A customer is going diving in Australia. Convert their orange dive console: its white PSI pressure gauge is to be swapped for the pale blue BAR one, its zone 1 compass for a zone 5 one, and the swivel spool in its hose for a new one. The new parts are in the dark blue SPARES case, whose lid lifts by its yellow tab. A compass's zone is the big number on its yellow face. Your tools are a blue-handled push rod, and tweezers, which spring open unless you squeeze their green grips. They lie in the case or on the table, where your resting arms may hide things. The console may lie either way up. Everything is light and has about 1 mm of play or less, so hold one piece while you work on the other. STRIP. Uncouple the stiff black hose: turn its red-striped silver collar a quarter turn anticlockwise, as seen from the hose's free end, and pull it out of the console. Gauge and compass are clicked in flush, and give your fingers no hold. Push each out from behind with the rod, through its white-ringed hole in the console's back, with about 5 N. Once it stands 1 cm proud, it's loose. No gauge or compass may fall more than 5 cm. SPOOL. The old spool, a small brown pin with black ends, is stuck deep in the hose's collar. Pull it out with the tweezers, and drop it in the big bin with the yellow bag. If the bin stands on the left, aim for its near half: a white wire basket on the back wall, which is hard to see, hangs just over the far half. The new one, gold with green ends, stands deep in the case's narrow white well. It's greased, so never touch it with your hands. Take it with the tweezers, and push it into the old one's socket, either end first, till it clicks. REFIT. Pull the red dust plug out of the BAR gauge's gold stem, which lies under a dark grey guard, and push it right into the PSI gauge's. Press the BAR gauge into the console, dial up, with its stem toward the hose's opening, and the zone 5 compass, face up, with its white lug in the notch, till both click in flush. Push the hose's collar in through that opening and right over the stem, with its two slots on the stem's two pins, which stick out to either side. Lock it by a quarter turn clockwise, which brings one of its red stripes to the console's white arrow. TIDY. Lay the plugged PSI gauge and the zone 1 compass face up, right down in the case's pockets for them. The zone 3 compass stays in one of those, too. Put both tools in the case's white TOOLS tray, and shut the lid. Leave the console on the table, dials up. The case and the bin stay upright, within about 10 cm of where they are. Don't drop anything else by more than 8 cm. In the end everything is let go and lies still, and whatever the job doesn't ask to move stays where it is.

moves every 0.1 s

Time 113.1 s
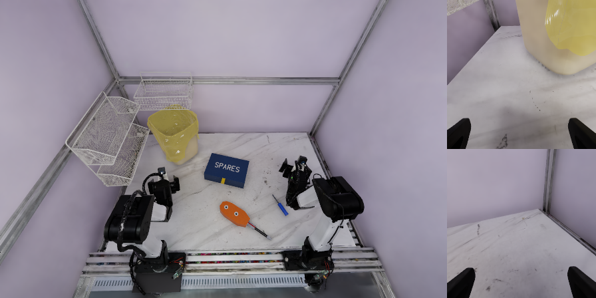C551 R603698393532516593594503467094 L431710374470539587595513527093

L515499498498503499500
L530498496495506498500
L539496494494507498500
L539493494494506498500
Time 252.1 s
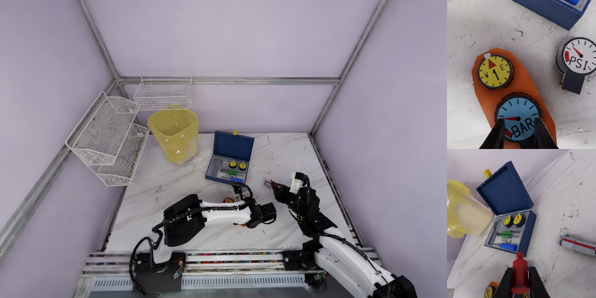C551 R566689356458537583576564510014 L525713333487585551597500526025

L497521499
L497522499
L497520500
L497517499
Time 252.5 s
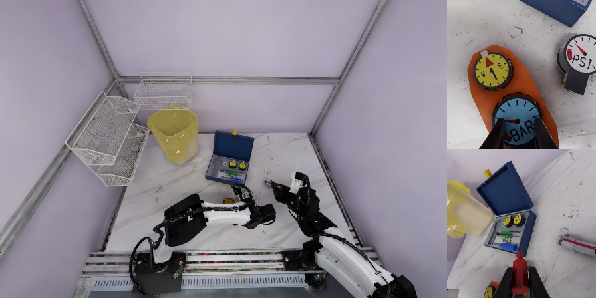C551 R566689356458537583576564510014 L526715333487585551597499526025

L497515499
L496515499
L496515499499500503500
L496515499499500503500
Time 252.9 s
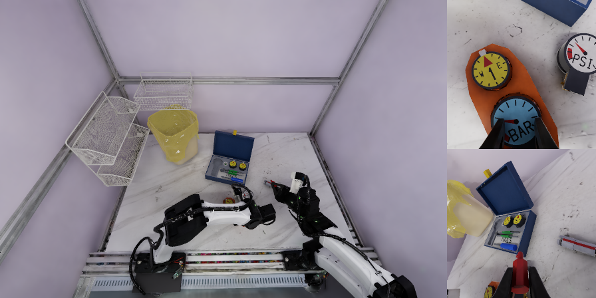C551 R566689356458537583576564510014 L526716333487585551597500526025

L496513499
L497508500
L497508499
L497507499
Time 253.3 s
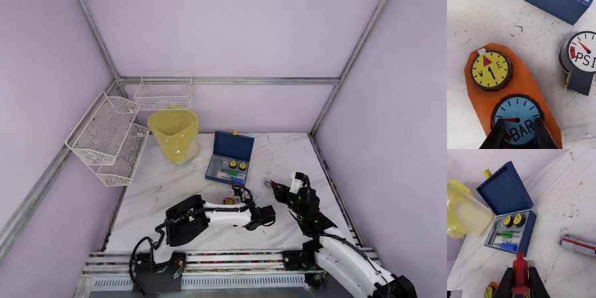C551 R566689356458537583576564510014 L525717333486584552597500525025

L498507498
L498507498
L498507498
L498507498
L498507498
L498507498
L498507498497500501500
L498490498
L498472497497500501500
L499458499497501501500
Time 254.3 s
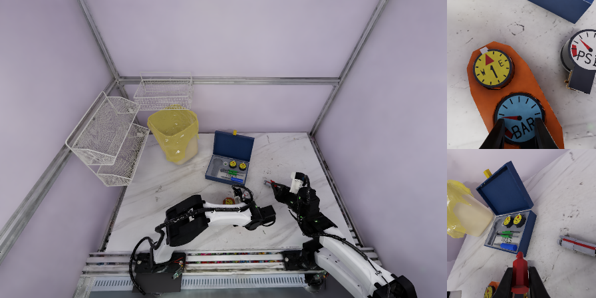C551 R566689356458537583576564510014 L525715333485585551597502525025

L501446502499502500500
L503453509501509499500
L503463515501515499500
L506473521502522499500
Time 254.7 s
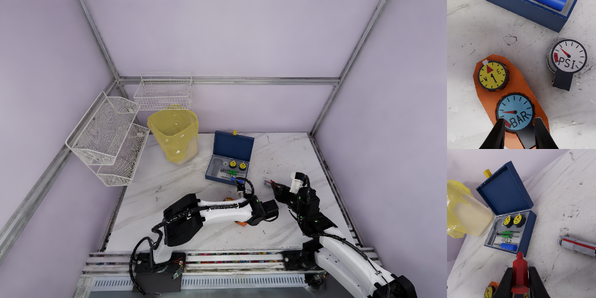C551 R566689356458537583576564510014 L527708335488586550598504518025

L511480525502526497500
L516484526503528496507
L522484527504530494507
L526481528505531493523
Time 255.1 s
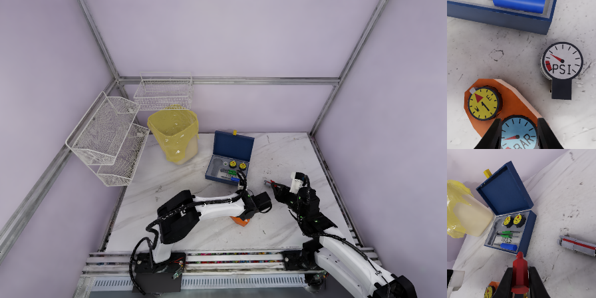C551 R566689356458537583576564510014 L527712341497587550599508493036

L528479528505531492519
L529477529506531491528
L529476529506531491519
L529476529506531491512
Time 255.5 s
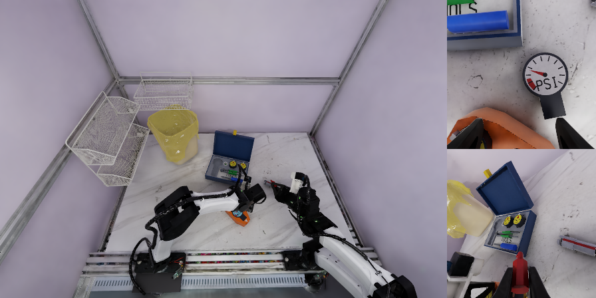C551 R566689356458537583576564510014 L530715348511588547594506467068

L529475527507530490500
L526476521507524491500
L522481514507517491500
L520484511507511491500
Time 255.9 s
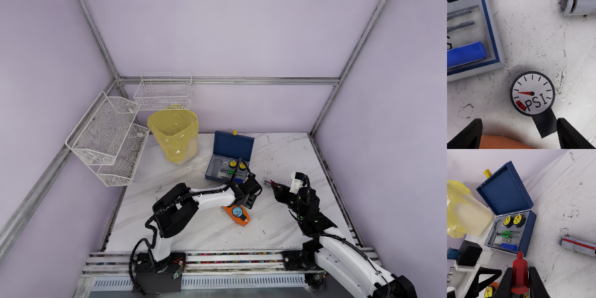C551 R566689356458537583576564510014 L534715353523587544586503449070

L517487510507508491500
L515487511506505491500
L514487512506504491500
L514488513506503491500
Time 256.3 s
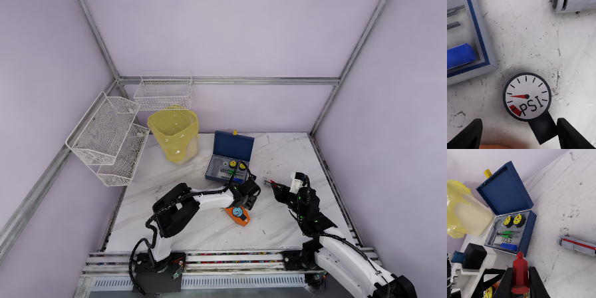C551 R566689356458537583576564510014 L535717353527586544583502445070

L513490513507502492500
L513488512506502493500
L511487511506501494500
L508486510505501495500
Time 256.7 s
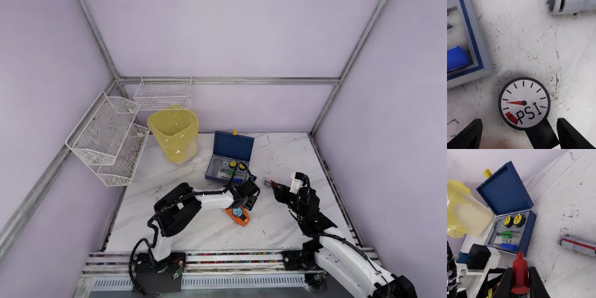C551 R566689356458537583576564510014 L536719353529585544583501444070

L508483510505501495500
L509482510505501494500
L509482510505500494500
L508483509504500495500
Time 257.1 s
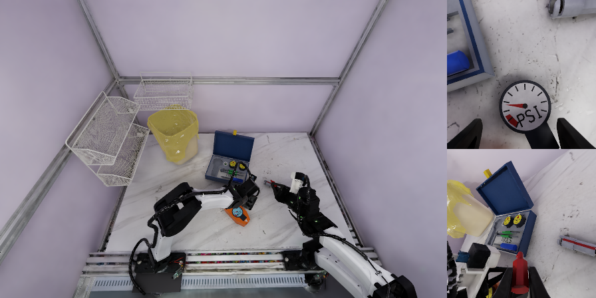C551 R566689356458537583576564510014 L536719354531584546582501443070

L507485507503500496500
L505486505503500496500
L505487504502500497500
L505487503502500497500
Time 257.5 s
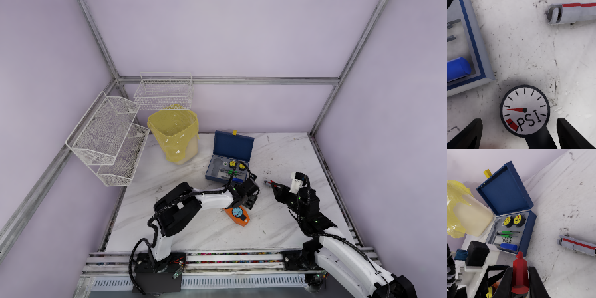C551 R566689356458537583576564510014 L537718355532583547582500443070

L504489503
L502491501
L501495500
hold
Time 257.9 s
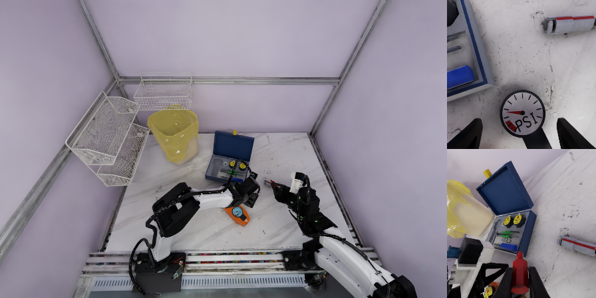C551 R566689356458537583576564510014 L538715356534581548582499443070

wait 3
L501506500499501501500
L502510501499502502500
L502514502498503502500
L502518502498503503500
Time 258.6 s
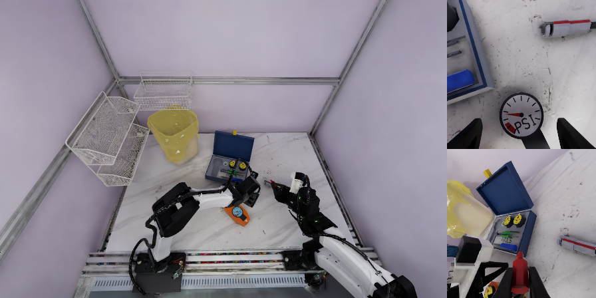C551 R566689356458537583576564510014 L539714356535581548582499442070

L502522501497503503500
L502525501497503504500
L502526500496503504500
L502526500496503503500
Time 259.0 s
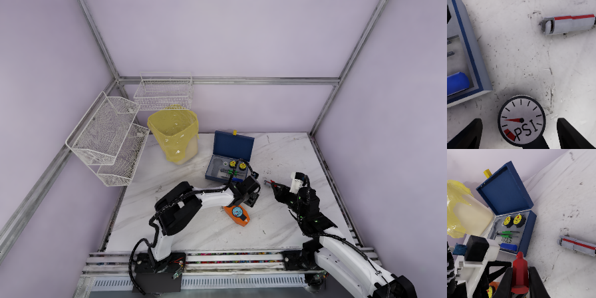C551 R566689356458537583576564510014 L539717357534582546580500440070

L502523500497502503500
L501520499497502503500
L501518499498501502500
L500516499498501502500
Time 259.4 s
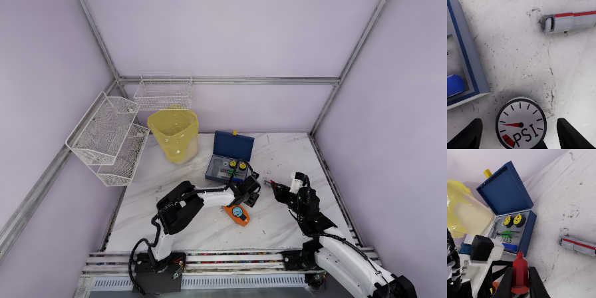C551 R566689356458537583576564510014 L540718358535582546580500440070

L499517499498501502500
L499517498497501503500
L498516498498501503500
L498510498
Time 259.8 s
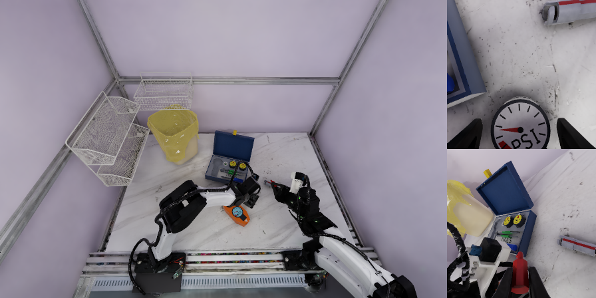C551 R566689356458537583576564510014 L540722357533583544579500439070

L499503499
hold
hold
L500501500500500500460
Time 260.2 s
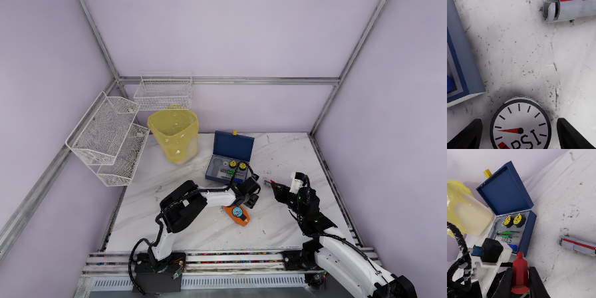C551 R566689356458537583576564510014 L540722357533584544579501439061

L500500500500499500460
L499500500500499500460
L499501499499499500460
L499501499499499500460
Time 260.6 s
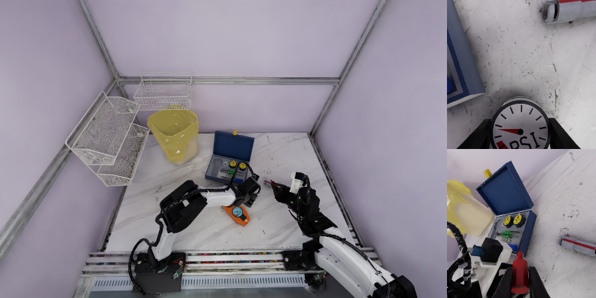C551 R566689356458537583576564510014 L540722357533583544579500439051

hold
hold
hold
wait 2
L499495500501500500490
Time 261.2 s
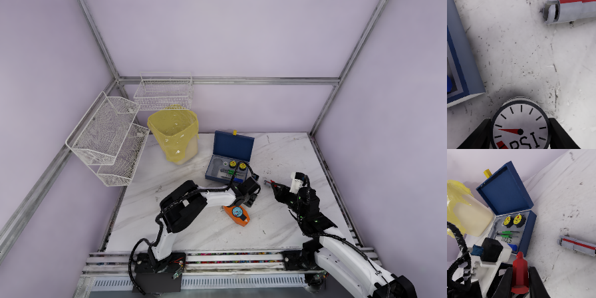C551 R566689356458537583576564510014 L540722357533583544580500439051

L499489500501500499490
L499484500502501498490
L499478500503501497490
L499467500504500496490
L500455500506501494490
L499450502506500489490
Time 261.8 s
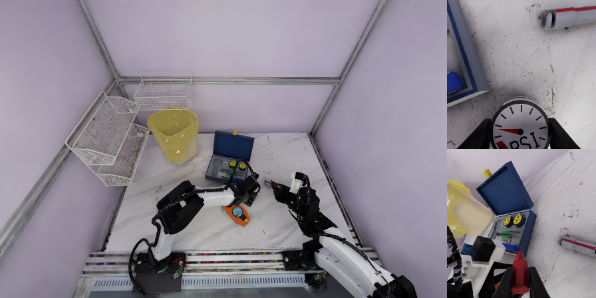C551 R566689356458537583576564510014 L540717357535582545580499439051

L498451504506499485490
L495461506503497480490
L495468509502496475490
L497470511501496471490
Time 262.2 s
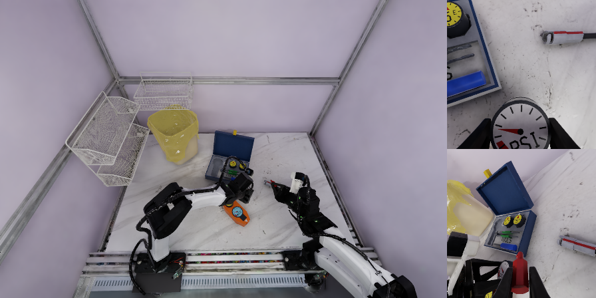C551 R566689356458537583576564510014 L535711358543577546581488443051

L500466512502496469490
R486500495503503503490 L506461512503497469490
R472499489506506505490 L509457511504498470490
R464500486508510507490 L509457510505498471490
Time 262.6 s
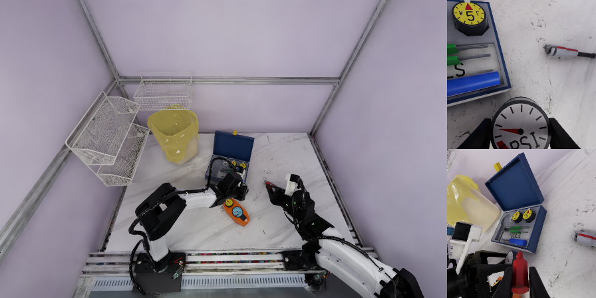C551 R557689352454533582575565516014 L532709360555569547581470450051

R471499489509516508490 L507459509505498472490
R479494495510522510490 L505461509505498473490
R482489497512524512490 L505460510505498473490
R482484497513525514490 L505458510506499473490
